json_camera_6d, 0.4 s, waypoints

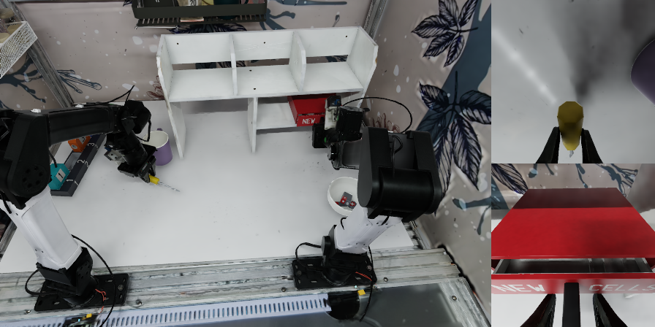R 237 -110 871, -10 -39 92, 99 -7 8, 37. L -287 40 829, 14 62 77, 37 -75 54, 18. Camera 712, -1 -65 -76
{"right": {"position": [0.237, -0.110, 0.871], "rotation": [-0.032, -0.920, -0.390, 0.994, -0.069, 0.079], "gripper": 0.037}, "left": {"position": [-0.287, 0.040, 0.829], "rotation": [-0.917, -0.213, 0.336, 0.373, -0.754, 0.541], "gripper": 0.018}}

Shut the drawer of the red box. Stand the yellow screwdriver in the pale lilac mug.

{"right": {"position": [0.234, -0.132, 0.864], "rotation": [-0.030, -0.889, -0.457, 0.994, -0.073, 0.077], "gripper": 0.036}, "left": {"position": [-0.295, -0.007, 0.795], "rotation": [-0.821, -0.532, 0.204, 0.569, -0.740, 0.360], "gripper": 0.000}}
